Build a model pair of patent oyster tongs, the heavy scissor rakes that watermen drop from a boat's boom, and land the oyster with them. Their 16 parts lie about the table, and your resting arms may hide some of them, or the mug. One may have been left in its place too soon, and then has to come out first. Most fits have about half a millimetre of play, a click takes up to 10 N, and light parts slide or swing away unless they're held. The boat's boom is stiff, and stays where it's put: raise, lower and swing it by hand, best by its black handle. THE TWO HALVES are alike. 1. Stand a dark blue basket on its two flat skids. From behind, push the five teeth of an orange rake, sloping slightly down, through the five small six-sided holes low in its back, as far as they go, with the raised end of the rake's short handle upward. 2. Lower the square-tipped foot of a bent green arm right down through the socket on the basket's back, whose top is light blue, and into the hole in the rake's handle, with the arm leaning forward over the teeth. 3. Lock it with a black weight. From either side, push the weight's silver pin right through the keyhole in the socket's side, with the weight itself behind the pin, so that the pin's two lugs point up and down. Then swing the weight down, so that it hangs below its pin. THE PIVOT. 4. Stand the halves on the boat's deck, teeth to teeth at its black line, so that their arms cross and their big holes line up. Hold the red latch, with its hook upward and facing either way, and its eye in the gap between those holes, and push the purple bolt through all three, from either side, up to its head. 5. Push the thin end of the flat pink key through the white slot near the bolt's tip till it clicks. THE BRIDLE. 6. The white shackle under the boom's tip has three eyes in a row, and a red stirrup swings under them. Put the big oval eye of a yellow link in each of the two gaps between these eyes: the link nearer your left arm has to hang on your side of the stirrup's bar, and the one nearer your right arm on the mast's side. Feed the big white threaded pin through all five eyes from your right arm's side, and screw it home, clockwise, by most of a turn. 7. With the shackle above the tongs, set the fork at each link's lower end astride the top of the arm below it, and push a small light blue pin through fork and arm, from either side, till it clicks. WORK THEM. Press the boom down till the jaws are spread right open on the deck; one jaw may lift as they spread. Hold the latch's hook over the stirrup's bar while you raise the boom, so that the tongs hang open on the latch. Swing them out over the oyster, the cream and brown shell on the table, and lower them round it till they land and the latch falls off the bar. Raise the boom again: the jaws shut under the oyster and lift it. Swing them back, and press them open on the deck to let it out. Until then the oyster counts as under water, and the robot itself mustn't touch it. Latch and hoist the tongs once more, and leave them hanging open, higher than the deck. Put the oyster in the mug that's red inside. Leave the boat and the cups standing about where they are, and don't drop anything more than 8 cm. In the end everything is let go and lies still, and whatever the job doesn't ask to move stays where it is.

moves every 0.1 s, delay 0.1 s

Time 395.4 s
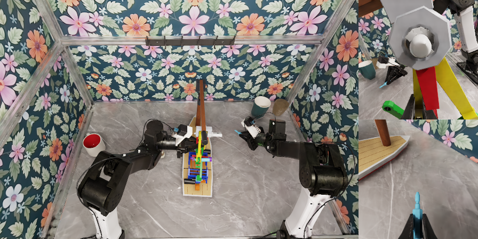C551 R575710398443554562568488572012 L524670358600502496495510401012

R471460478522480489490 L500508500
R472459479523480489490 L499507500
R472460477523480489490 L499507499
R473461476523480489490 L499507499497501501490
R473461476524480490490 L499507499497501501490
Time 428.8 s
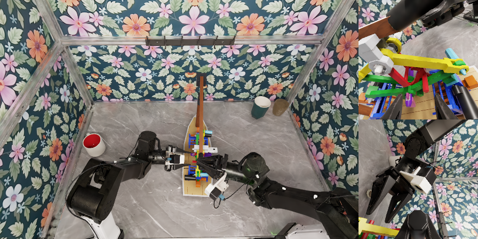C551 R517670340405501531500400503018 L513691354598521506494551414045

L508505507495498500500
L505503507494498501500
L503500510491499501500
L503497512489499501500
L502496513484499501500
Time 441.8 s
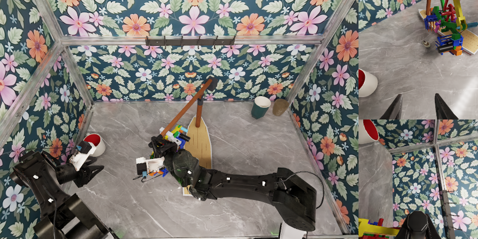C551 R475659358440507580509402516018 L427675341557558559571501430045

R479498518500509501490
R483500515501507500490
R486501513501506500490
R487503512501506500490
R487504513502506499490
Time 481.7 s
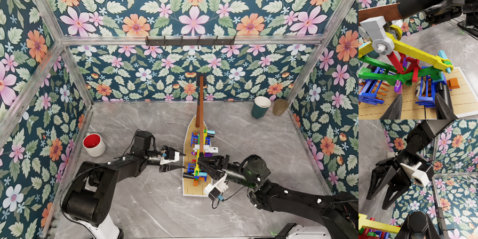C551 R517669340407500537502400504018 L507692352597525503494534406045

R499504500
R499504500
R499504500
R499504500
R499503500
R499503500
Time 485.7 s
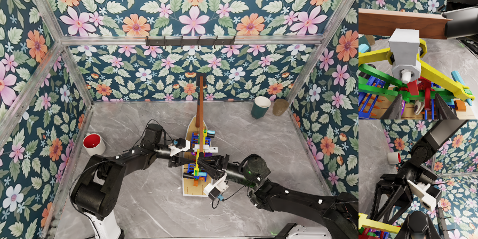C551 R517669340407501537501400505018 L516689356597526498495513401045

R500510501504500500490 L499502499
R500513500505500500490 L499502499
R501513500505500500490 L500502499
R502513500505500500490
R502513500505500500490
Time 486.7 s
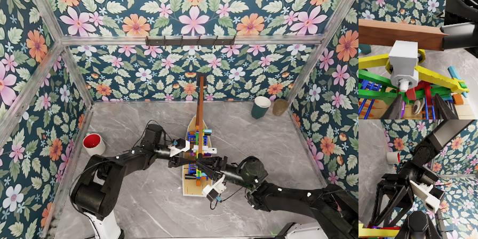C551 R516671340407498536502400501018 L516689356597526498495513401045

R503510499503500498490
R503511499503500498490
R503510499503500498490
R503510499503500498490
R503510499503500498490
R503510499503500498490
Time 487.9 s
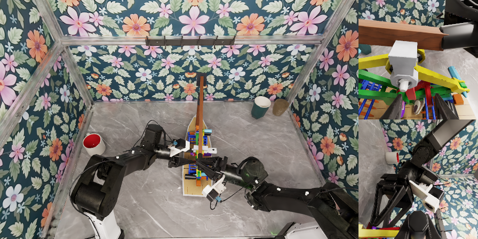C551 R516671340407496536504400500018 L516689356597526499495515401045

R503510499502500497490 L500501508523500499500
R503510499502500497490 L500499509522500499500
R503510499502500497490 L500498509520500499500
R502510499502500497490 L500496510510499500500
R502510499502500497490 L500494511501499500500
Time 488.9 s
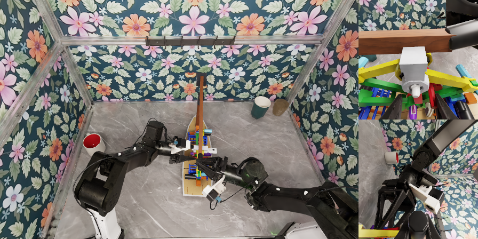C551 R516671340407496536504400499018 L517688360597525498492524403045

R502509499502500496490 L498497508487498502500
R502509499502500496490 L498497505491499501500
R502509499502500496490 L498497503495499501500
R502509499502500496490 L498495503
R502509499502500496490 L498494504
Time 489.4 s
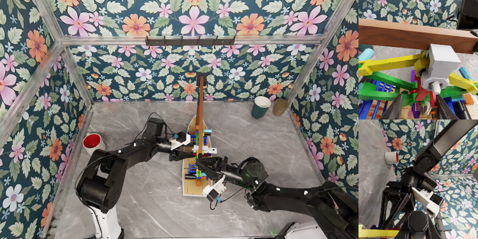C551 R516671340407496536504400499018 L517688362596527497494512401045

R502509499502500496490 L499494504
R502509499502500496490 L499494504
R502509499502500496490 L499496502
R502509499502500496490 L500498500
R502509499502500496490
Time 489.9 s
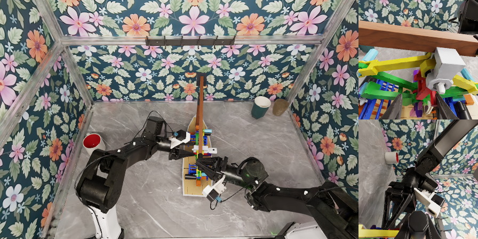C551 R516671340407496536504400499018 L516687363596527497494511401045

R502509499502500496490
R502509499502500496490
R502509499502500496490
R502506499501500497490 L500498499
R502503498500500497490 L500498499
R502500498499500498490 L500497500
R502497498498499498490 L500496500
R502494498497499499490 L500496500
R501492497497499499490 L500495500
R501489497496499500490 L500495500
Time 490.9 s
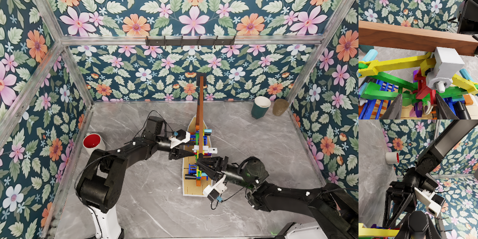C551 R517671340407497536503400500018 L517687363596527497494510401045

R500486497495499501490 L500494500
R500484497495499502490 L500494500
R500481496494499503490 L500495500
R499481496495499503490 L500495500
R500479496494498503490 L500495500
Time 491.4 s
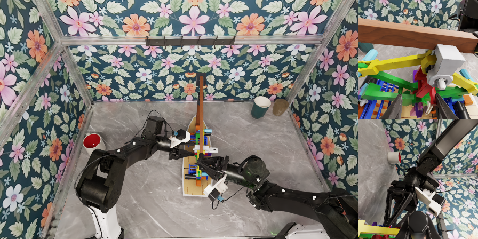C551 R517671340407500536501400502018 L517687363596527497494510401045

R500477496494498504490 L500495500
R499478496494498504490 L500495500
R499480496495498505490 L500496500
R499481496495498505490 L500496500
R499481496496498505490 L500496500
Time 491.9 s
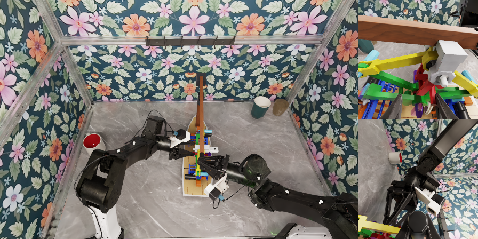C551 R518669340407502536500400504018 L517686363596527497494510401045

R499481496496498505490 L500497500
R499482496496498505490
R498483497496498505490
R498486497497498505490
R498488497498498505490
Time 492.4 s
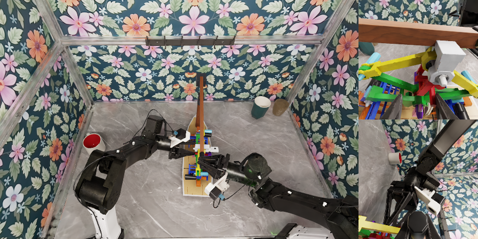C551 R518668340407502536500400506018 L517685362596526497494510401045

R498488497498498505490
R498489497499498505490
R499489497499498505490
R499489498499499504490
R499490498499499504490
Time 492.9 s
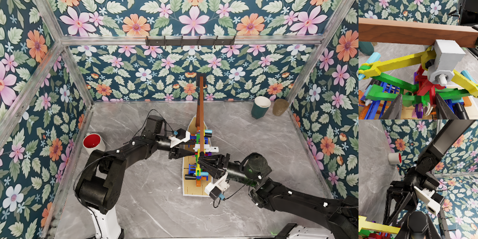C551 R518668340407502536500400507018 L517685362596526496494510401045

R499491498499499504490
R499492499499499504490
R499492499500499503490 L500502502
R499493499 L500502502
R499495499 L500502502
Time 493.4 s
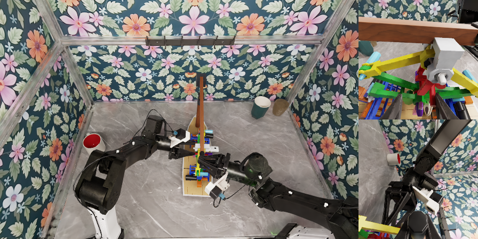C551 R518666340407501536502400508018 L517685362597526496493510401045

R500496499 L500502502
R500496500 L500502502
R500497500 L500502501
R499498499 L500502501
R499498499 L500502501
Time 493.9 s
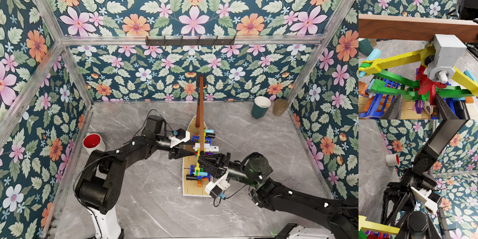C551 R518666340407500536503400509018 L517685362597526496493510401045

L500502501
L500502501
L500502501
L500502501
hold
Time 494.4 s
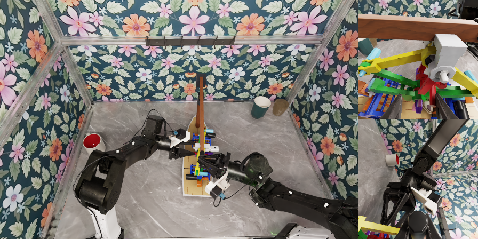C551 R518666340407500536504400509018 L517685362597526496493511401045

hold
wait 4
R500496500500500500490 L499500498
R500494500498500500490 L499498496
R500491500497500500490 L499496494
R500490500496500500490 L498495492
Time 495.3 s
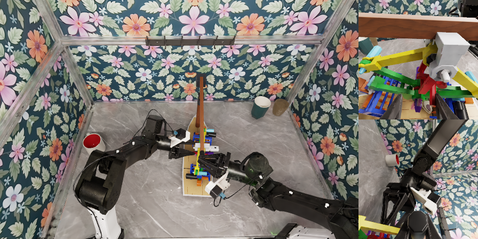C551 R518665340407500536504401510018 L517684362597526497494511401045

R500491501496500500490 L498495490
R500492501496500499490 L498496489
R500492501495500499490 L498496489
R499492500495500499490 L497496489
R499496500496500499490 L492497490497501500500
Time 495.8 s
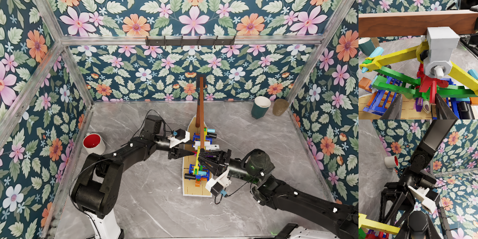C551 R517661340407501536504401514018 L516682361597526498495513401045

L487499490496502500500
R500497501496500499490 L478498490496502500500
R500492502494500499490 L470497491497502499500
R500493501494500499490 L475495490497503498500
R500495501495500498490 L479492486497505497500
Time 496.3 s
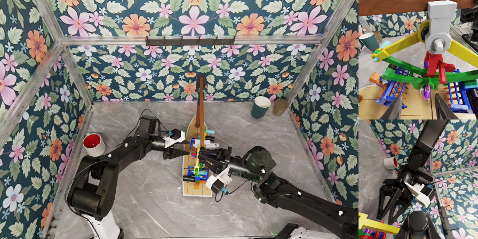C551 R517657340406502535505402519018 L509683362596529503499513401045

R501498500495500498490 L484489482497507496500
R501498501495500498490 L484486482497508495500
R501499500496499498490 L485482484498507493500
R501501500496499498490 L489480484498507492500
R501503500497500497490 L493481483498507492500
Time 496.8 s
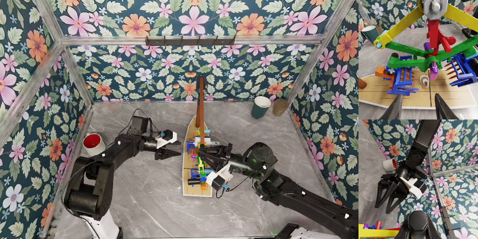C551 R517654340406503535506403523018 L502685362594533503499513401045

R501501500496500497490 L497481485498507492500
R501500501496500497490 L500480486498507492500
R501499501495500497490 L502480487498506492500
R501499501495499497490 L502481488498506491500
R501502500496499497490 L502481488497506491500
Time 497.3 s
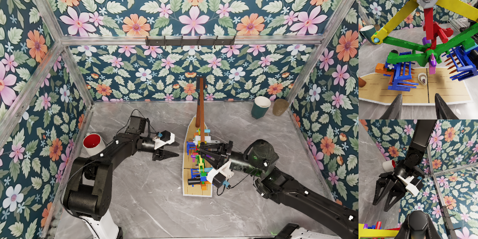C551 R517651341406504535506404527018 L500685361594533502498513401045

R501505500497499497490 L502481488497506491500
R501508499498500497490 L502482490498505492500
R500509499499500497490 L501485492499504493500
R500509499499500497490 L501489494499503495500
R501508500499500497490 L501494496499502497500
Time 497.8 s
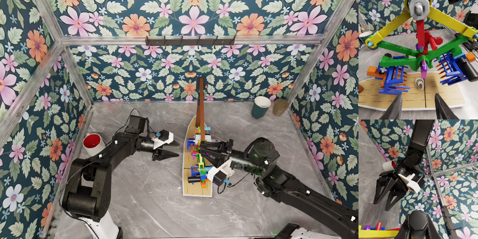C551 R517649341406504534506404528018 L501681359596528499495512401045

R501508500499500497490 L501498498
R500508499499500497490
R500508500499500497490
R500508500499500497490
R501508500
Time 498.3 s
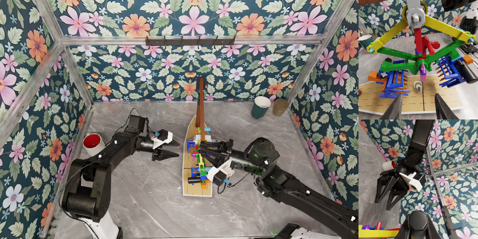C551 R517649341406504534506404528018 L501680358597526497494511401045

R500508499
R500508499
R500508500
R501507501
R500507501
R500507500
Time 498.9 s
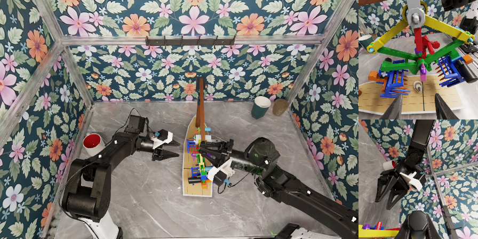C551 R517650341406505534506404528018 L501680358597526497494511401045

R499507500
R500507500
R500507500
R500506501
R500506500
R499506500
R499506500
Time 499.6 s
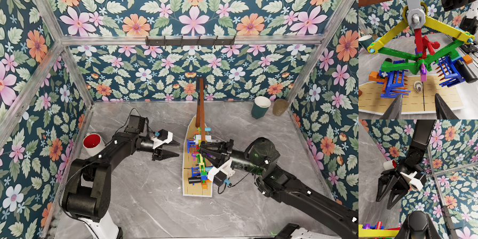C551 R517650341406505534505404528018 L501680358597526497494511401045

R500505501
R500505501
R500505501
R500505500
R500505500
R500505500
R500505500
R500504500
R500504501
R500504501
R500504500
R499503500
R499503500
R500502501
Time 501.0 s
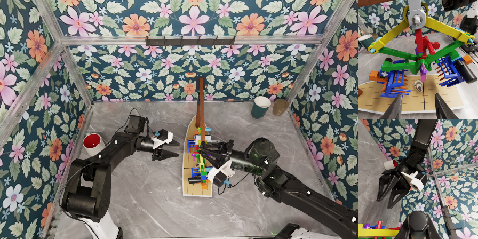C551 R517650341406506534504404527018 L501680358596526497494511401045

R500502501
R500502501
R503499500497499499490
R507497500496498498490
R509494499495497498490
R511491499494497497490
R513487500494497497490
R515483501493498498490
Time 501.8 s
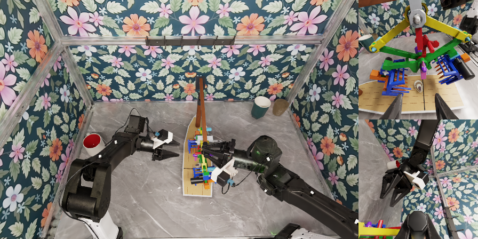C551 R520650341405509531500404529018 L501680358596526497494511401045

R518481502492499498490
R519480502492500498490
R521480503491501497490
R522479504491501497490
R522479505491502497490
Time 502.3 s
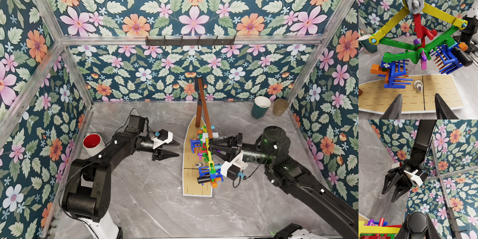C551 R525646342405514526496406535018 L501680358596526497494511401045

R522480505492502496490
R521480506492503496490
R521480507492502496490
R520481508492502496490
R520481508492502496490
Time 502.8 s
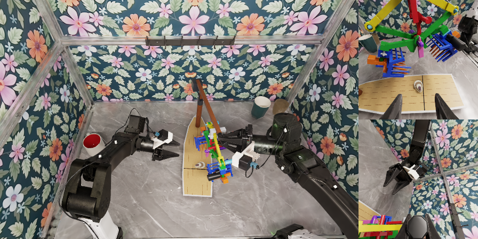C551 R533640344405521524491409541018 L501680358596526497494511401045

R520482509493502495490
R521483509493502495490
R521483510494503494490
R521484510494503494490
R520486510495503493490
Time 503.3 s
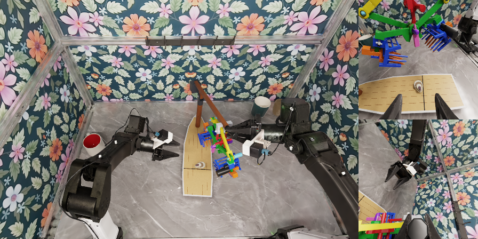C551 R539634347406527520485413547018 L501680358596526497494511401045

R519488510496503493490
R518489509496504493490
R517490509497504493490
R514494507498504494490
R511496504499504496490
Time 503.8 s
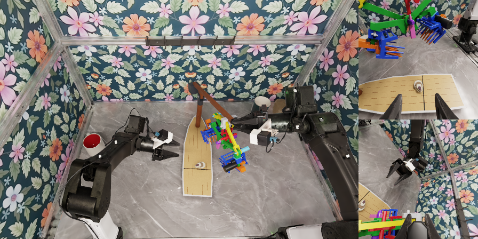C551 R543630350407532518481416551018 L501680358596526497494511401045

R508499503500505497490
R507499503499505497490
R507499502499505497490
R507499503499505497490
R506498502499504497490
